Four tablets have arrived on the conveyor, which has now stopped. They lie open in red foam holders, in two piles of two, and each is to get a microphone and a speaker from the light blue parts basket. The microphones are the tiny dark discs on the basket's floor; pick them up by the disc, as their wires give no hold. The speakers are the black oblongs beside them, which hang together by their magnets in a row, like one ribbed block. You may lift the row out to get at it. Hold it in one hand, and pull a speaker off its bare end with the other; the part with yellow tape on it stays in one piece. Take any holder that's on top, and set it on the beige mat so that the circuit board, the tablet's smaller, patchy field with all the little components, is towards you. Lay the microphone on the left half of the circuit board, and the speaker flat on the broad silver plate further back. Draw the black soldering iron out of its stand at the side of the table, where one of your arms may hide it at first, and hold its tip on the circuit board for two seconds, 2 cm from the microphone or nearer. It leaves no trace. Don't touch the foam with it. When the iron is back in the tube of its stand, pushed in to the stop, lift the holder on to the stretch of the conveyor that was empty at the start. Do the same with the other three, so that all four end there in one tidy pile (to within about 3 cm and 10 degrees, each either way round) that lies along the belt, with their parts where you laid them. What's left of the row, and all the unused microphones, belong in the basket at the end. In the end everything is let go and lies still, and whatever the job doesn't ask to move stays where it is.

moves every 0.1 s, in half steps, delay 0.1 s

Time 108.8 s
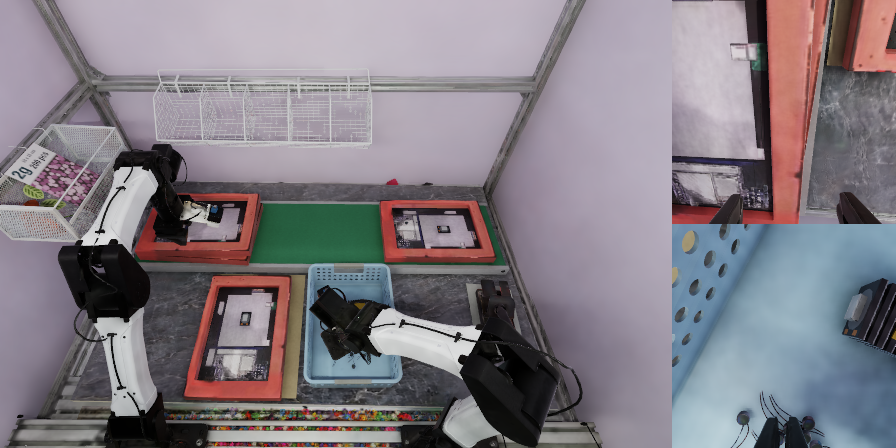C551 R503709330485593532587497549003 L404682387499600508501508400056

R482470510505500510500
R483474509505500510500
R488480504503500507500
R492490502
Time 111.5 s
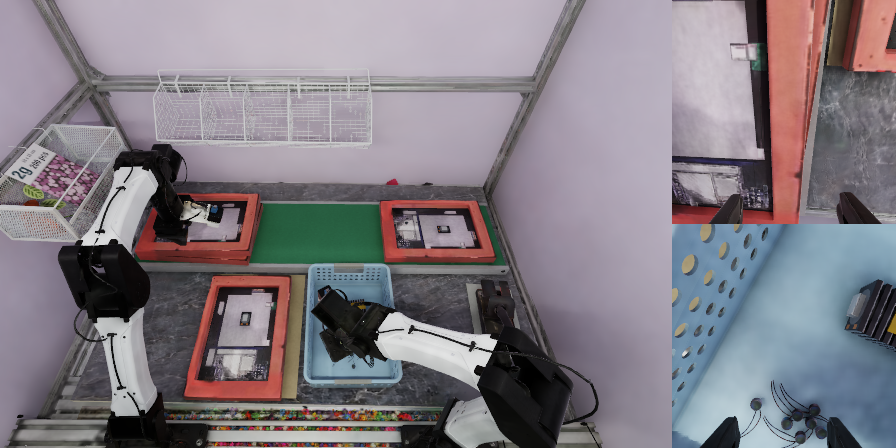C551 R502705329481592534587499549048 L404682387499600508501508400056

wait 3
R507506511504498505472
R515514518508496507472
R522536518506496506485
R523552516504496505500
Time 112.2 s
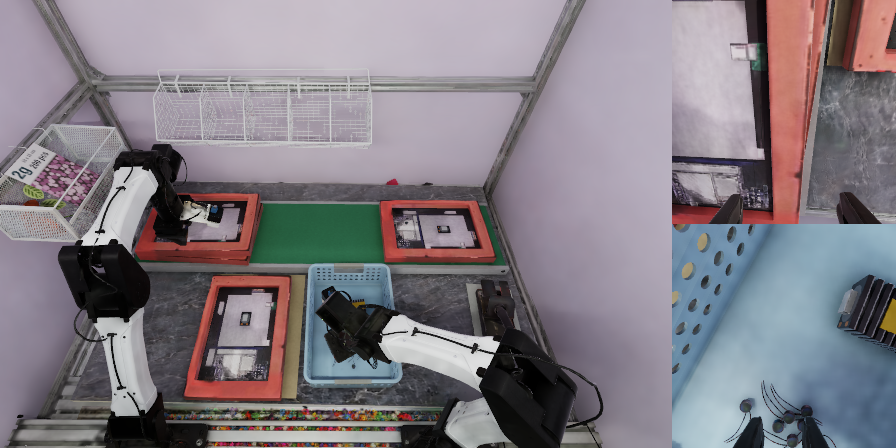C551 R506708330481591536588499548020 L404682387499600508501508400056

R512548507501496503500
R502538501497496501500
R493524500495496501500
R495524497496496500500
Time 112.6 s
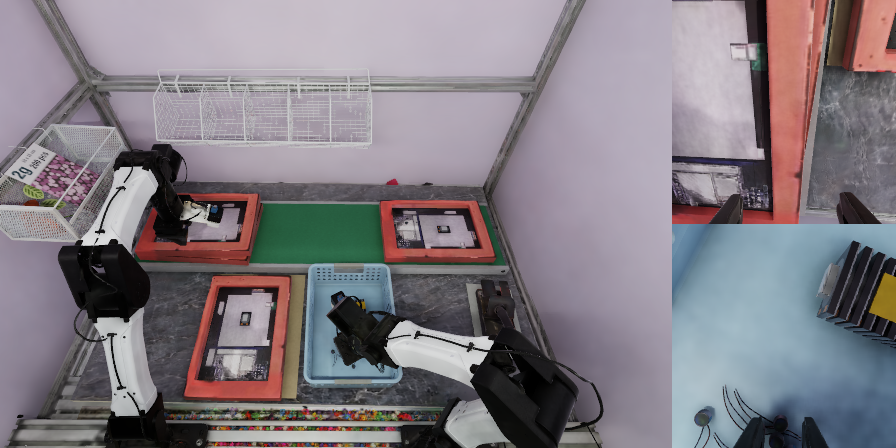C551 R508713331482591537588498548020 L404682387499600508501508400056

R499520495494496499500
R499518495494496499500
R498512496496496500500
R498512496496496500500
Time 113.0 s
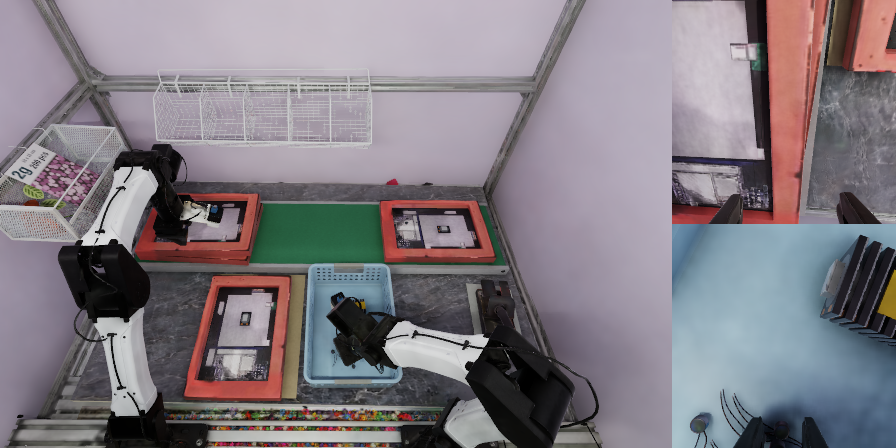C551 R509715330482591537588498548020 L404682387499600508501508400056

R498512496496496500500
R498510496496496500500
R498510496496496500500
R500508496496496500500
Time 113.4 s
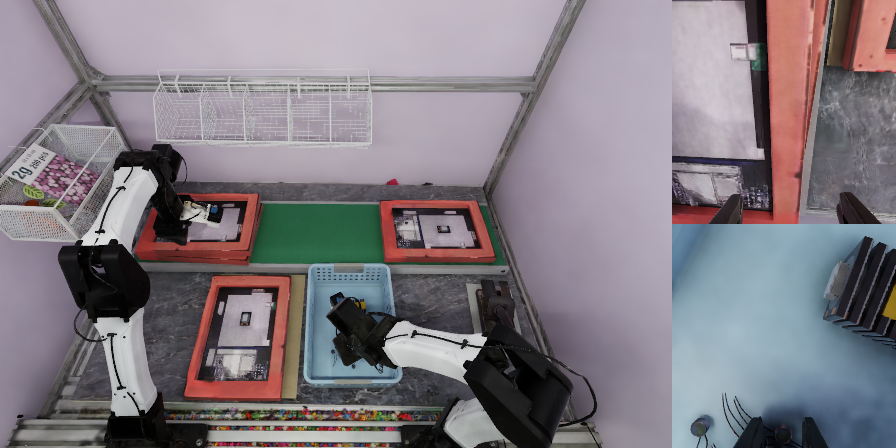C551 R508715331481591537588499548020 L404682387499600508501508400056

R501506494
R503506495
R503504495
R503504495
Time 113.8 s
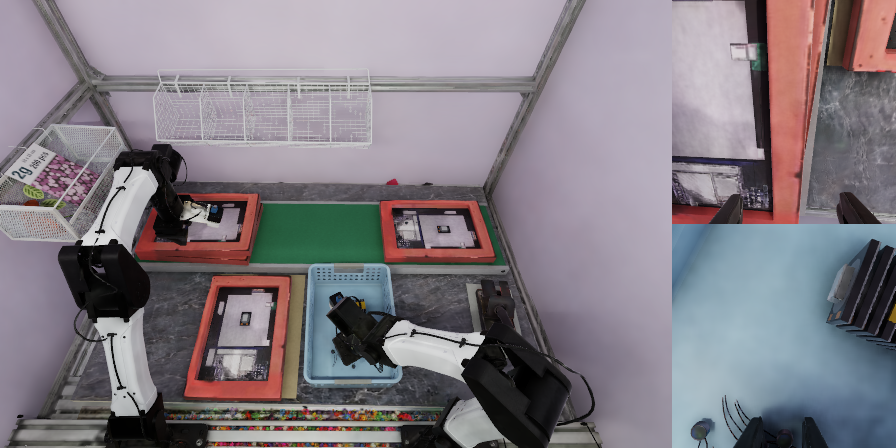C551 R508715331480591536587499549020 L404682387499600508501508400056

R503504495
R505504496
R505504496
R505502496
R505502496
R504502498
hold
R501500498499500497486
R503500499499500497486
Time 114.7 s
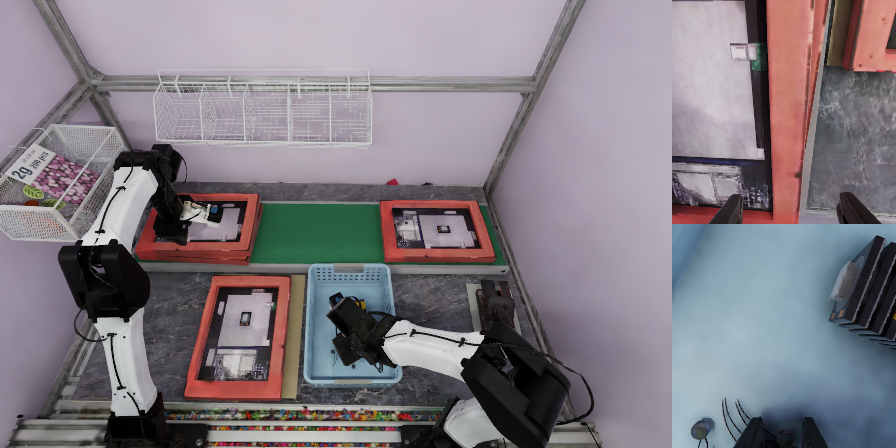C551 R508716330480591535587500550016 L404682387499600508501508400056

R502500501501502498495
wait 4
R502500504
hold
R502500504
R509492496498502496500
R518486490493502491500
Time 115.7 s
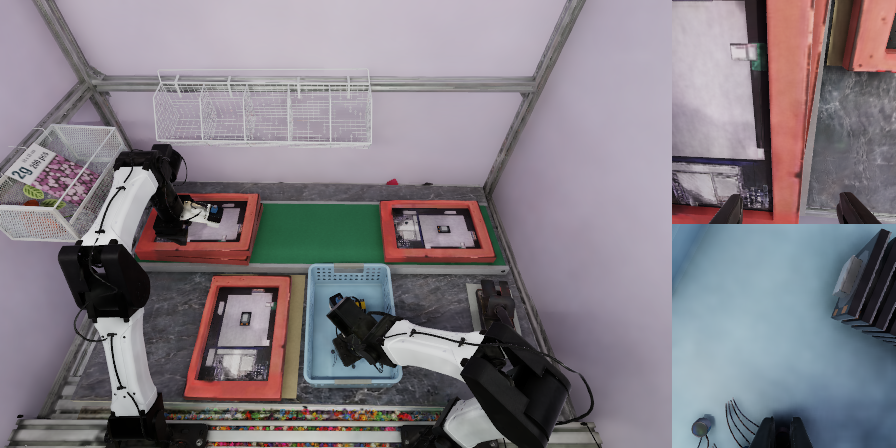C551 R508716330481592534587500550007 L404682387499600508501508400056

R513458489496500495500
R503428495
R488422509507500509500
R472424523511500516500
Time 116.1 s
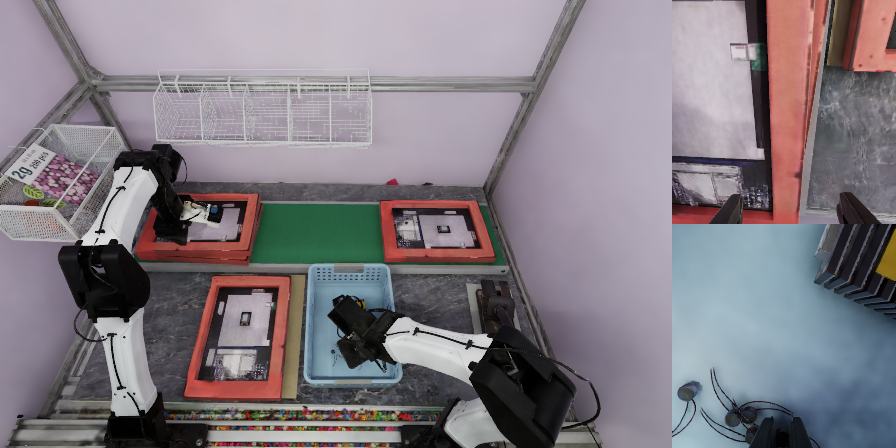C551 R511711328487594530587496549007 L404682387499600508501508400056

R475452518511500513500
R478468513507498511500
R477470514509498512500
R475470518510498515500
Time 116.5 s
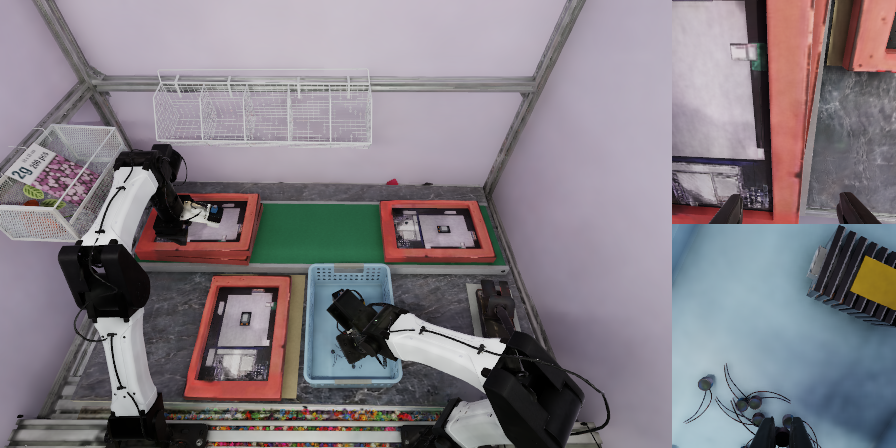C551 R512709328488594530587496549007 L404682387499600508501508400056

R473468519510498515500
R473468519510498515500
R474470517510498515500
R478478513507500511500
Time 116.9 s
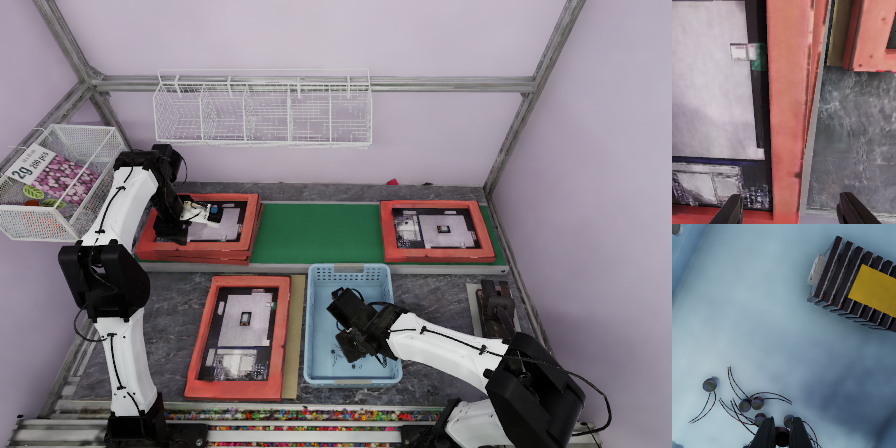C551 R510707329486594532587497549007 L404682387499600508501508400056

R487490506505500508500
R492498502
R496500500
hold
